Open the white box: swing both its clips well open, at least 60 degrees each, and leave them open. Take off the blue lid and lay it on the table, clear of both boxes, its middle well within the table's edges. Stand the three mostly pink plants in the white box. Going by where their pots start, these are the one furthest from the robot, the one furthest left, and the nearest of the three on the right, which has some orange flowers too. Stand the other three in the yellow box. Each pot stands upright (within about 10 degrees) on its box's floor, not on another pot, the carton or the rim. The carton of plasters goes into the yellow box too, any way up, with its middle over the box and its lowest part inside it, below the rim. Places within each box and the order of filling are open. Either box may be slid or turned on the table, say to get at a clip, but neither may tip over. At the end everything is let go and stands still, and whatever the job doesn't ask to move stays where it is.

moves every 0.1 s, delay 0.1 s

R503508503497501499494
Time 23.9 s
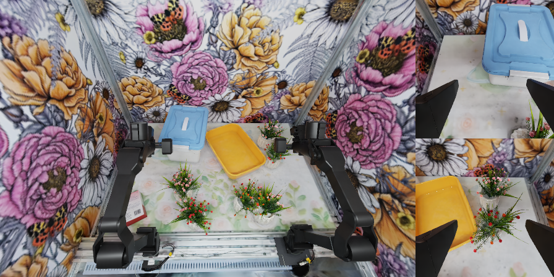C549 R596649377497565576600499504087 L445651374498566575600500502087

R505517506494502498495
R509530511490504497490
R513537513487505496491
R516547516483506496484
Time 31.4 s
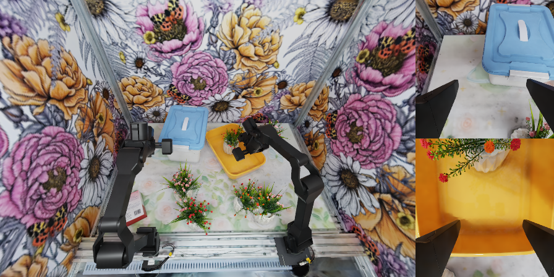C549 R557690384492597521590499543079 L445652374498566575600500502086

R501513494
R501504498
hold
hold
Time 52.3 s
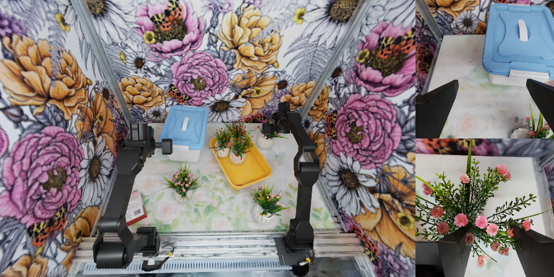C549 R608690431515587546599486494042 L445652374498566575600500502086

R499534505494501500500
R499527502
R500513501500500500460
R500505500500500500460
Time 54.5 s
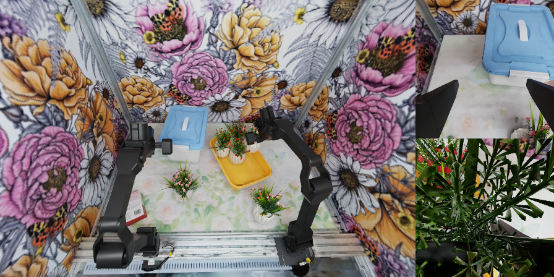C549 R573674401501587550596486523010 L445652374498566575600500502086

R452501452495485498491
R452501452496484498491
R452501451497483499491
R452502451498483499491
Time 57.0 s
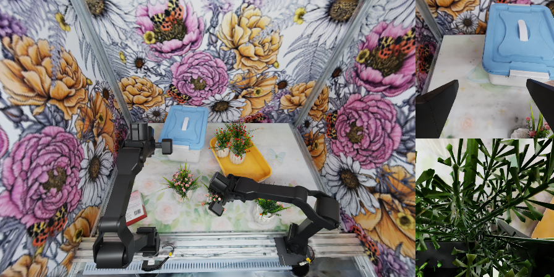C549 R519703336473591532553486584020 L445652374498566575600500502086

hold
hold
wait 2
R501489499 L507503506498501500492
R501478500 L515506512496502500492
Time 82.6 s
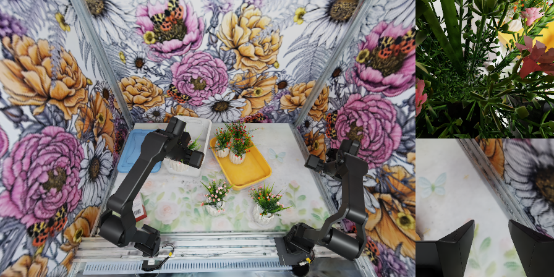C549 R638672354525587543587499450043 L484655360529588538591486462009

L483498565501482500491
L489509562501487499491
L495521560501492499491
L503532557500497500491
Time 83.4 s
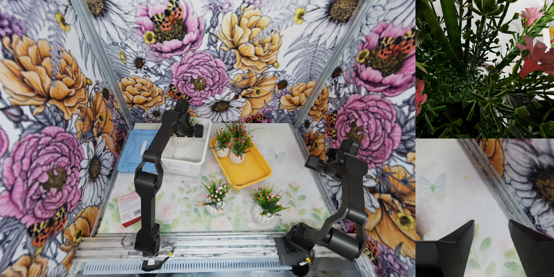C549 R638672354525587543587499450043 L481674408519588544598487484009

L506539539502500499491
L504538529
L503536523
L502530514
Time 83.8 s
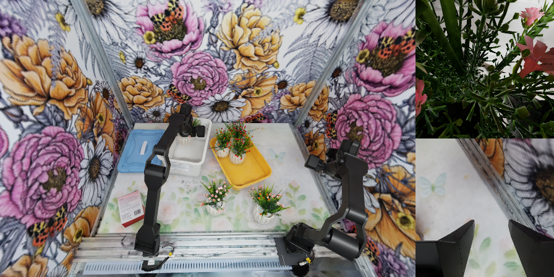C549 R638672354525587543587499450043 L483691422519587545598486484009

L501525509
L501519505
L500516503
L500508501
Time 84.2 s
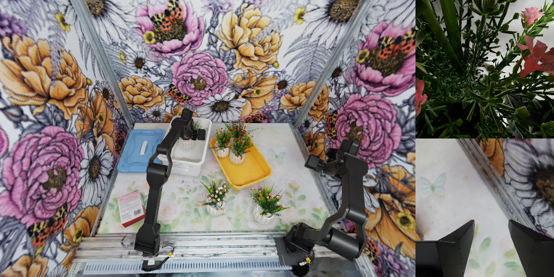C549 R638672354525587543587499450043 L483702425519587545598486484009

hold
L500497500
L500498500
L500498500
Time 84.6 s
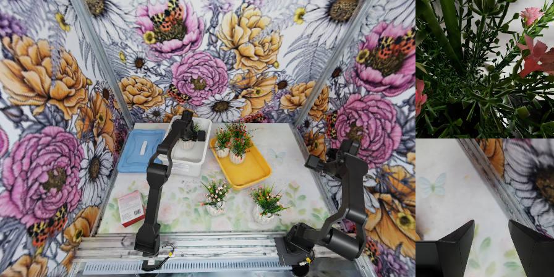C549 R638672354525587543587499450043 L483703425519587544598486484009

hold
hold
hold
hold
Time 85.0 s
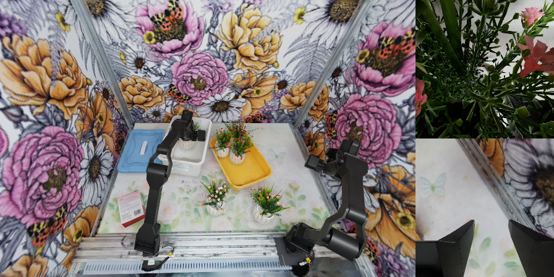C549 R638672354525587543587499450043 L483703425519587545598486484009

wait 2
L500500500500500500518
L500499500500500500518
L500499500500500500517
hold
L500502500
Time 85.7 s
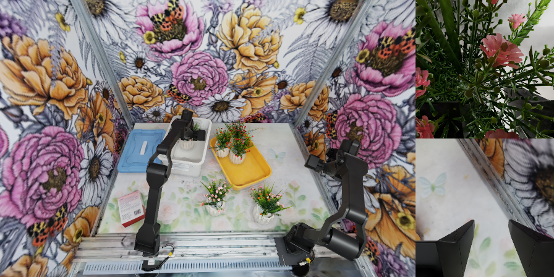C549 R638672354525587543587499450043 L483702425520587546598486484026

hold
hold
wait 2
L500491499501499500500
L499480499
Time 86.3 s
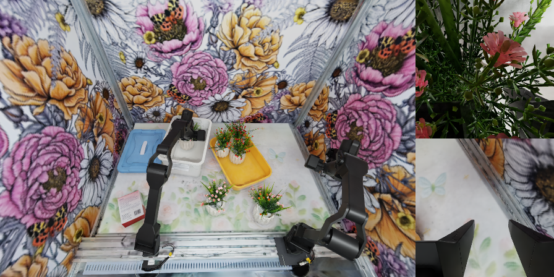C549 R638672354525587543587499450043 L483702425520587545598486484026

L497466488503499501500
L495457478503500502500
L491459461501500504500
L488463449499500506500
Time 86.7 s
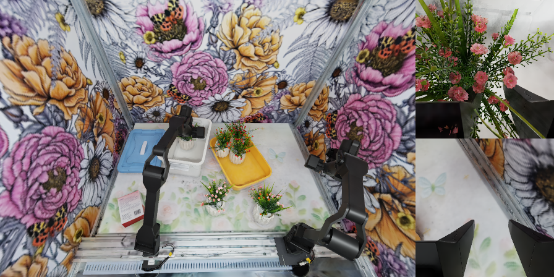C549 R638673354525587543587499450043 L482688419518586548598489484026

L487466444499500507500
L487466445499500507500
L488472441498500506500
L488478438498500504500
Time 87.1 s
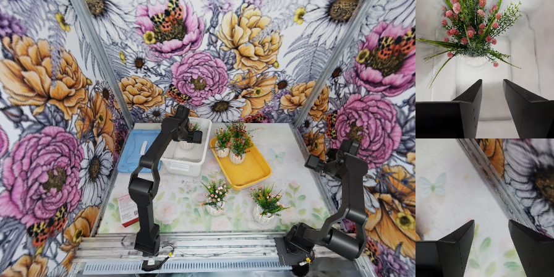C549 R638673354525587543587499450043 L477673397510588547599497484026

L489490435
L490497434
L504504438500505502500
L517506441500510502500
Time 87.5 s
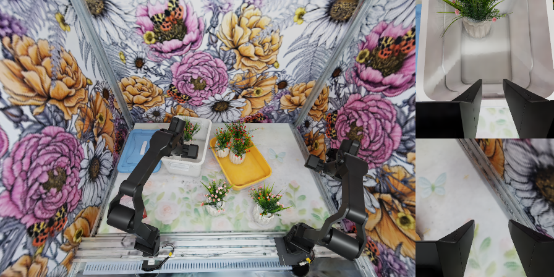C549 R638673354525587543587499450043 L473669371508589546598500483026

L541510466500517503500
L558512490499521503500
L567512500500522503506
L567511498501521503506
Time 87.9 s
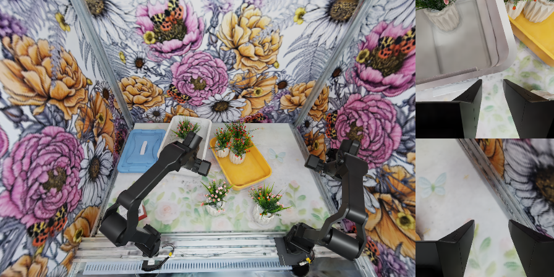C549 R638673354525587543587499450043 L491673360515589543591504460028

L567511492501520503505
L566510488501520503500
L565510482501520503500
L564510479501519502500
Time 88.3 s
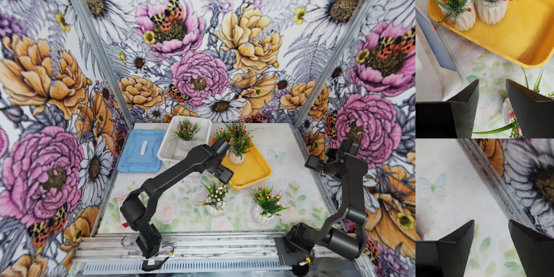C549 R638673354525587543587499450043 L518677357523590538576507435033

L562510474501518502505
L560509471501518502505
L557509467502518502500
L556509463502518502500
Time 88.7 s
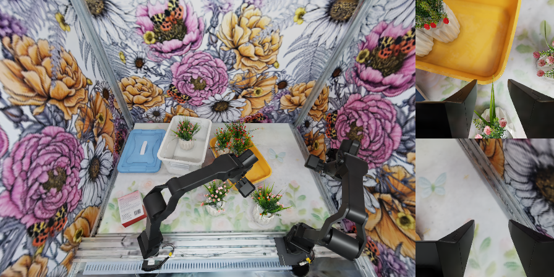C549 R638673354525587543587499450043 L542681346530590532557510418038

L550509462501516502500
L545507462501514502500
L532505471501510502500
L523504478501508501500
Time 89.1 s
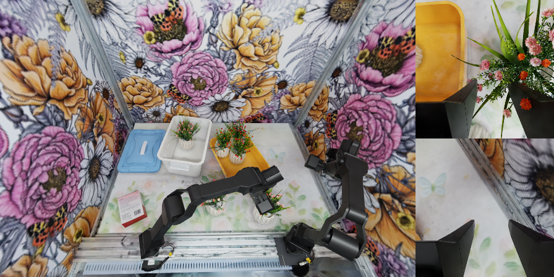C549 R638672354525587543587499450043 L562685332533591526537513408038

L511502489501504500500
L503501497
hold
hold
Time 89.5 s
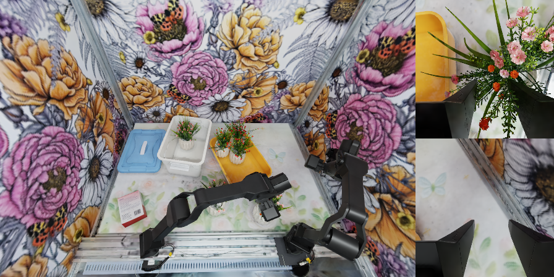C549 R638673354525587543587499450043 L566686328534591525532514406038

hold
hold
L507508502
L513518506
L514532506
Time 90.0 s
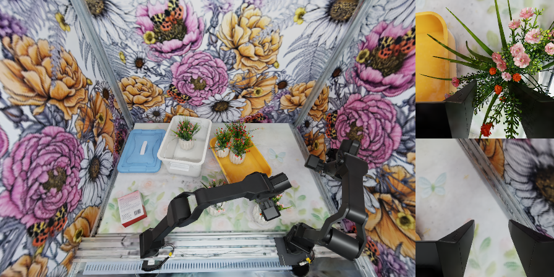C549 R638673354525587543587499450043 L568688328534590526533514407038

L512540506
L507536503
L503528501
L501514500500500500462
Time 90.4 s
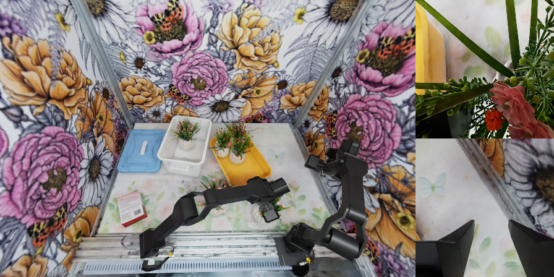C549 R638673354525587543587499450043 L571701330534590526533514407038

L500506500500500500462
L500500499499500500477
L500501499499500500492
L500501500500500500492
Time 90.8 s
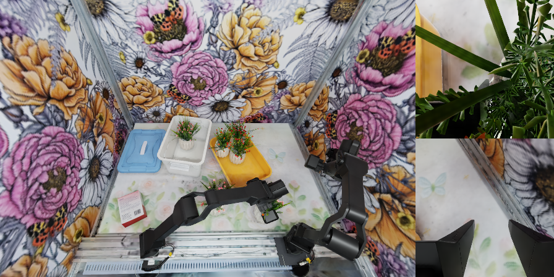C549 R638673354525587543587499450043 L571704330534590526533514407009

L500500499500500500492
hold
hold
L500488500
L500476501501500499492
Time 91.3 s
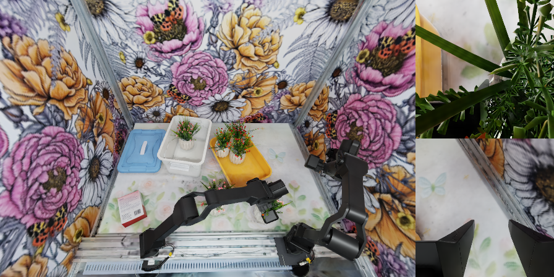C549 R638673354525587543587499450043 L571703330534591526533514407009

L499457501501500497492
L498444501501500496492
L483442509501496497492
L469446518501492498492
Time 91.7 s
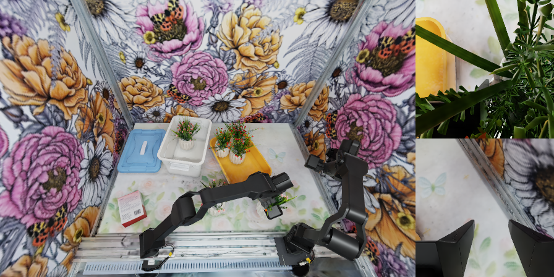C549 R638673354525587543587499450043 L570687331536589527533514407009

L453464525500488499492
L444477529500485500492
L438487526500483500492
L436489524500483501492
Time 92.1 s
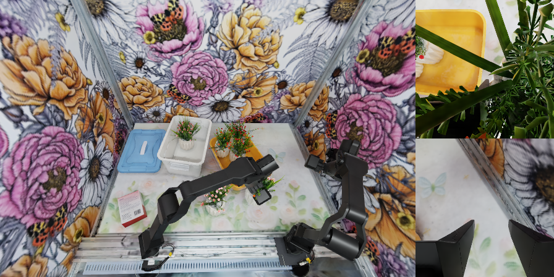C549 R638673354525587543587499450043 L551673341532589533549514414009

L435490519499482501492
L434489515499482500492
L432489509499481500492
L432488505499481501492
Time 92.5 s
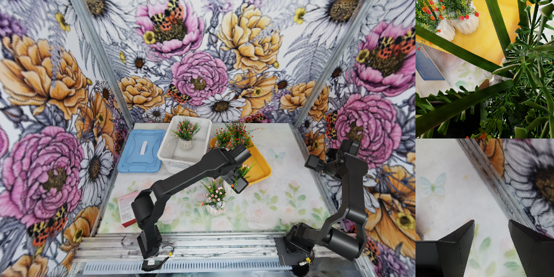C549 R638672354525587543587499450043 L525669348522590539569514429009

L432488499499481501492
L433488495499481501492
L433486495499479501492
L433484496499477500492
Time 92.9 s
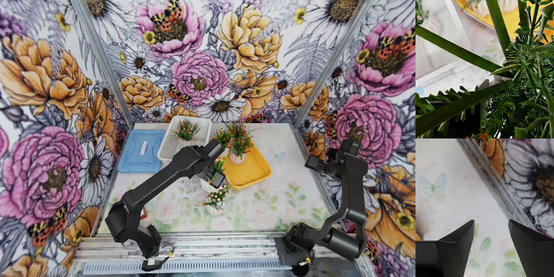C549 R638672354525587543587499450043 L498663347510590542585514449009

L447484521500479500492
L461485544500481500492
L476487560501487500492
L485489564501492500492
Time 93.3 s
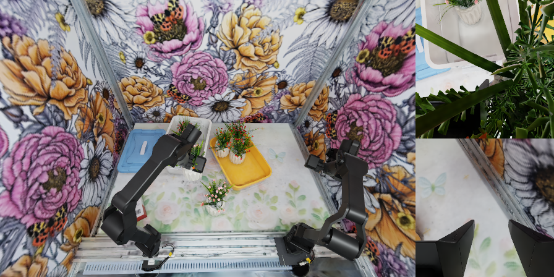C549 R638672354525587543587499450043 L478657357497591542596514476009

L488496566500495500492
L486500566500495500492
L492518559501497500492
L499533553
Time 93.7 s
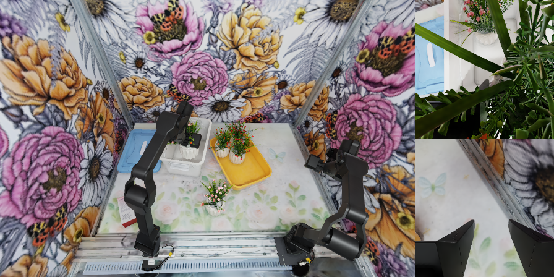C549 R638672354525587543587499450043 L472658383494591542598514484009

L505545547
L506548544
L506549532
L503549522
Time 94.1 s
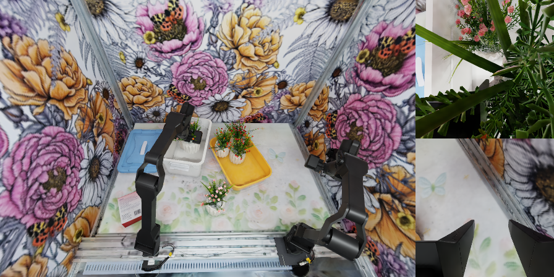C549 R638672354525587543587499450043 L474676402494591542598514484009

L502545513
L502542509
L501533505
L501527504
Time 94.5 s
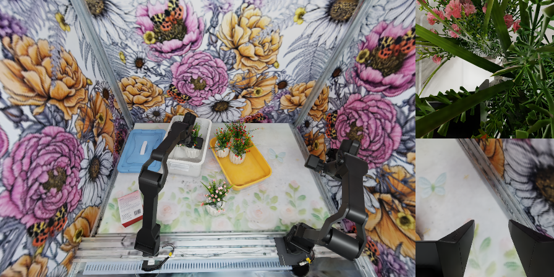C549 R638672354525587543587499450043 L475694406494591542598514484009

L501520502
L501517501
L501510500
L501502501
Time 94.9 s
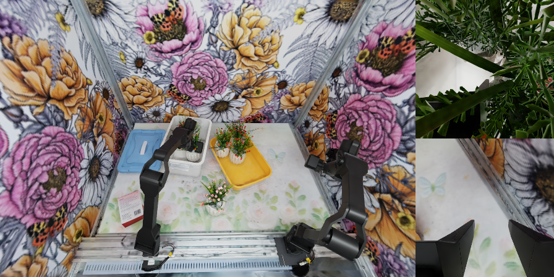C549 R638672354525587543587499450043 L475703407494591542598514484009

L500499500
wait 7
L500500500500499500519
L500500500500499500519
L500499500500500500517
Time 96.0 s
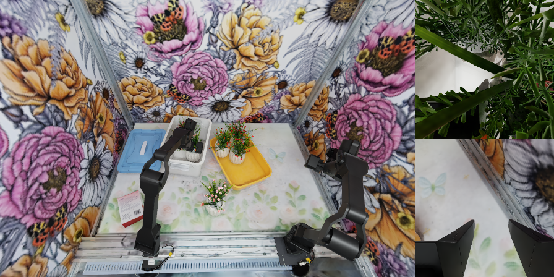C549 R638672354525587543587499450043 L475703407494591542598514484020

hold
hold
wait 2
L500491499
L500480499
